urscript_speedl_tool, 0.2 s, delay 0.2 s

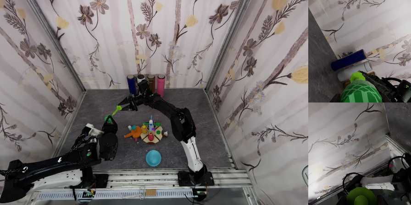R -199 632 493, -93 18 -31, 30 88 -38, 33. L -239 595 373, -22 5 98, 43 -89 14, 42. Camera 877, 0 77 64, 100 0 0

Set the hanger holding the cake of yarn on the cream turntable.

speedl(in_tool([0.000, 0.000, 0.000, 0.00, 0.00, 0.00]), a=5) # right
rq_move(255) # right
speedl(in_tool([-0.024, -0.007, -0.015, -0.01, -0.03, 0.00]), a=5) # left
rq_move(255) # left
